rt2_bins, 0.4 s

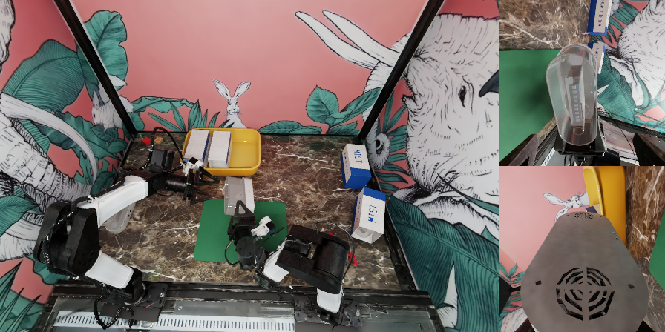R 260 -2 149, 96 29 -3, -12 29 -95, 61. L 307 90 189, 10 -93 -36, 10 -35 93, 94. Camera -106 -73 878, 60 5 -80, 8 -100 0

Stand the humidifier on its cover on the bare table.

0 129 127 128 127 127 126 201 128 128 128 128 129 128 0
